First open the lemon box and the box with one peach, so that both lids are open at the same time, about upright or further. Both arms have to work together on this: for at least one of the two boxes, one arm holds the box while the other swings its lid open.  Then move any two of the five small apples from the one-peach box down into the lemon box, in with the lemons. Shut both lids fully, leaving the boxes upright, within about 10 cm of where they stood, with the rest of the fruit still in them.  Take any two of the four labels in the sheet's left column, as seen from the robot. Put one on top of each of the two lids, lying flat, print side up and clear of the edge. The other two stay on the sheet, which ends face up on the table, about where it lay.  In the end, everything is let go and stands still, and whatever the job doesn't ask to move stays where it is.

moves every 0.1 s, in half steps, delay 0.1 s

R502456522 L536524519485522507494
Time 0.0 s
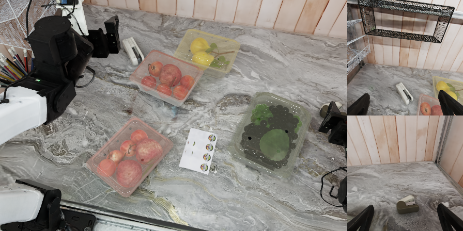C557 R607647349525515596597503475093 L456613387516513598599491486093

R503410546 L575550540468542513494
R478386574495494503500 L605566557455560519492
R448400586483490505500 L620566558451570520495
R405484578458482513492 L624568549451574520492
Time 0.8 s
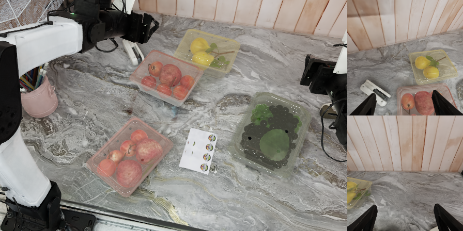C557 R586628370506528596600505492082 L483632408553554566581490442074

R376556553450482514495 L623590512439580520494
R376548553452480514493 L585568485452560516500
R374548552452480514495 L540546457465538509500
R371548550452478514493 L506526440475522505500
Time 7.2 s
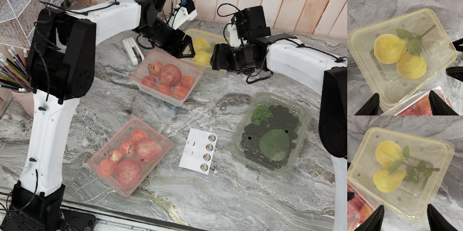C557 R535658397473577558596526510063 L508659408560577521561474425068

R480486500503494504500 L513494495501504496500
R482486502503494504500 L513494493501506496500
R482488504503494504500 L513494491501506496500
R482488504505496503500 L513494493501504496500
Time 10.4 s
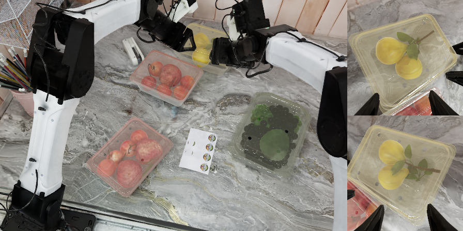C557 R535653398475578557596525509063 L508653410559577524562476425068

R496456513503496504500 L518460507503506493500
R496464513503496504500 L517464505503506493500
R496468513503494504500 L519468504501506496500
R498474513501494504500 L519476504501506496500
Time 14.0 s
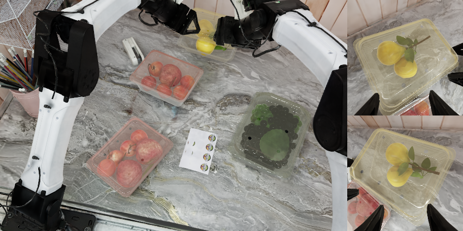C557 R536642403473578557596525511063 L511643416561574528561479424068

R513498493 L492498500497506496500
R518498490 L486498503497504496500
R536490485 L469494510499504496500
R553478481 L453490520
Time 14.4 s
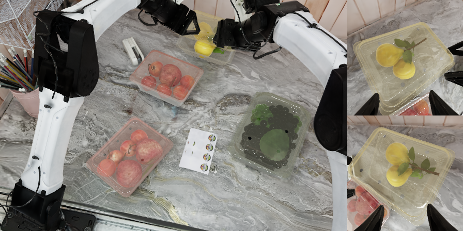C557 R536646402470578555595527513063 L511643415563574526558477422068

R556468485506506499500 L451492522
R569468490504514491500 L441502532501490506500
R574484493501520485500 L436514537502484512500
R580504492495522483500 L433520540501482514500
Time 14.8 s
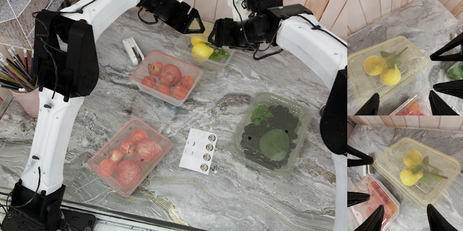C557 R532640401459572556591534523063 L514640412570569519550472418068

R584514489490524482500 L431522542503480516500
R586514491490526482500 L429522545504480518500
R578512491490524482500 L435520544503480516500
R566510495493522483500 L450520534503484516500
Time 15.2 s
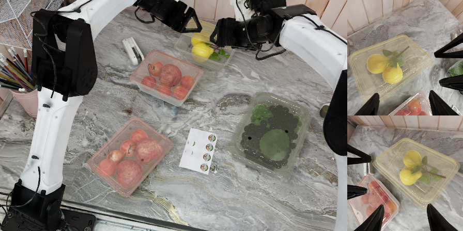C557 R535640400460572556592534521063 L511640413569569520551472419068

R544510497495516485500 L469514520503488514500
R526512497496512489500 L489508508504494509500
R514514499496508491500 L497502505503496505500
R508508500499506494500
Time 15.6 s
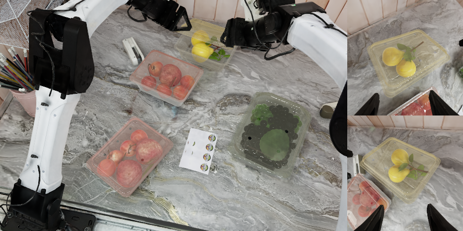C557 R541640399468576557595529515063 L505642417564573525558475422068

R503504504 L504496499
R499502504 L506496499
R496500503 L505496497
R496500503 L504496497
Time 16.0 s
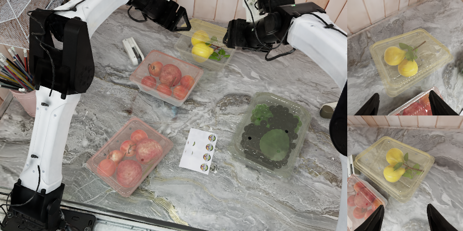C557 R542641399471577557596527512063 L505643417563574525559477422068

R496500503 L502496500
L502496500
R496500503 L502496500
hold
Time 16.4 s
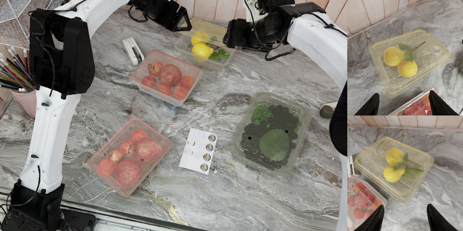C557 R542641400471577557596527512063 L505643417563573526559477422068

hold
hold
hold
hold
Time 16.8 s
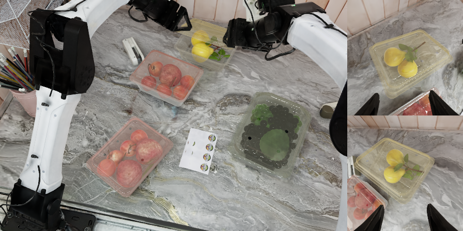C557 R542641400471576558596527512063 L505643417563573526559477422068

R503490473 L478486482
R505478444 L455472466
R505478434501518514495 L460462461492480489500
R499466445505538527495 L474438473492458479500
R493476473511564545490 L506436491487430468500
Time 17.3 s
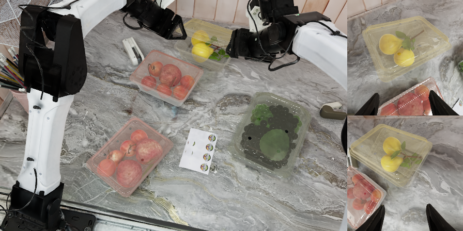C557 R544643391472578556595529507060 L501645410562575522561471427068

R493494493509584557493 L529450504480410461500
R497510505509598566489 L545464513473396456500
R500510512508606572493 L553470518470390453500
R500502518513608573490 L545472522471386455500
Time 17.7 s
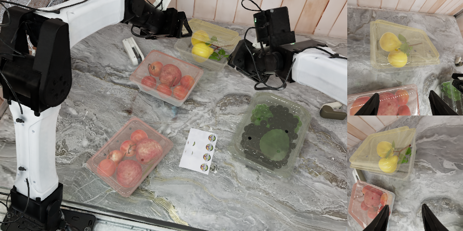C557 R543647384478573564583549473046 L505643405561571536579453460068

R496494521514608573493 L538470525473386454500
R478504533514580552500 L540486518485414466500
R459526541513552532500 L546506507496442478500
R470532534509530516500 L526504509502464487500
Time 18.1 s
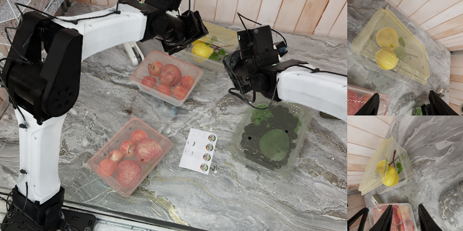C557 R539650385489566574546570445038 L516644403553568550578437503068

R485530525504518507500 L507500517505476493500
R501506516504512501500 L491498524505482497500
R505494515506508499500 L482502524504486501500
R505496513504506499500 L484504520503490504500
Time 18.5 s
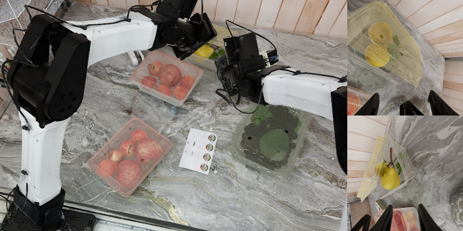C557 R536655387491565576538573443038 L521644402552566555574433509068

R502498512 L483506518503492504500
R502500510 L487506515503494504500
R502504508 L490504512503494504500
R500508502 L495506507
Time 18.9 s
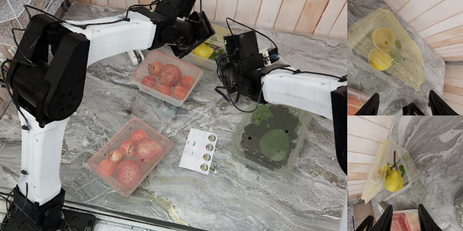C557 R536653389493563577536574443038 L519644404550565557574434511068

R500510500 L500508502
R500504498 L502506500
L504506499
L504502497
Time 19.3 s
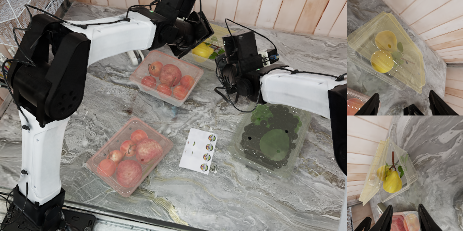C557 R536654389494563577537573443038 L518644404548565559575435512068

hold
L504498499
hold
R498510513 L510512510
R495522525 L519524523
R494530534 L525532532
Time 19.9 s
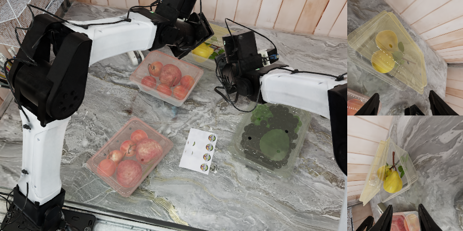C557 R536654390494563577537574443038 L518646405548566558575435512068

R496536531 L527530535
R497530527 L525514534
R497520527 L525504532505502495500
R500514529 L524500530505502495500
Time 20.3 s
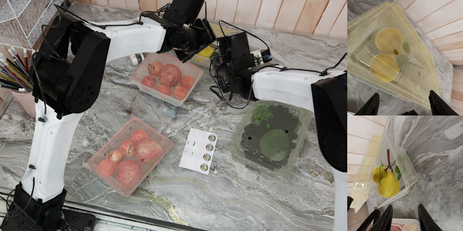C557 R534660394494564576537572442038 L521654409547568557576436513068

R500514529 L524504528
R499518527 L525510524
R499522527 L523514522
R500518518 L517508515
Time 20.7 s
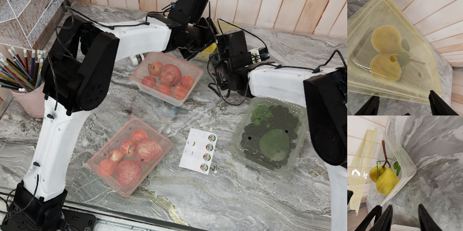C557 R534662398495563577536573442038 L524656413548566558575435512068

R500510510 L512500510
R501512504 L507492505
R501518504 L507488505
R501528504 L507488503
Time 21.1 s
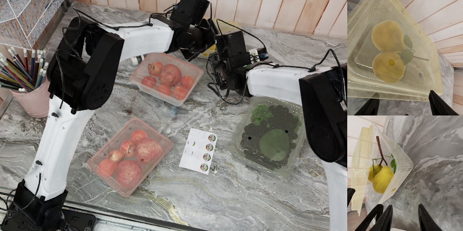C557 R534663399495563577536573442038 L525658415547566558575435513068

R500538502 L507488503
R502534500 L506490501
R504526497 L504496499
R503518495
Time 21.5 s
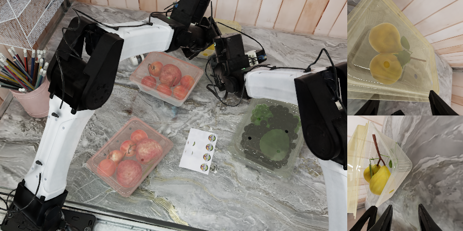C557 R533666400494563578536574443038 L526657415548565559575435512068

R505516495
R505518495498494498500
R505518495498494498500
R505518495
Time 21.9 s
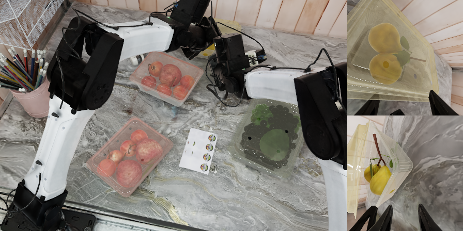C557 R534666400494562578536574444038 L526657415548565558575435512068

R501514496
R499508496
R498504498
hold
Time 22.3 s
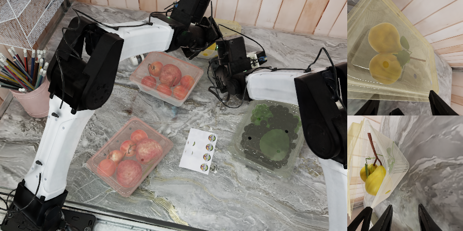C557 R534668400493563577538574444038 L526657415548565558575435512068

hold
hold
R501490506501510516500 L496492499499490494507
R504480511502518530500 L491486496498480488507
R505472515505526546500 L485480499495462475507
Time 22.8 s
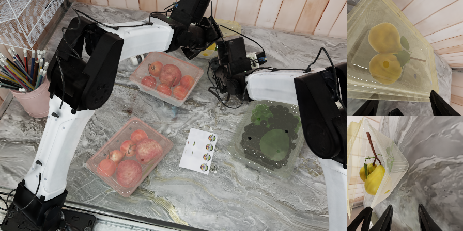C557 R534668400492563577536574443038 L526657415548565559574434513072

R508464519507532554500 L478476500493446465500
R508458521507534558500 L476460503493434456500
R506452521508534560500 L474460503493428453500
R501456516507524546500 L473456505494424450505
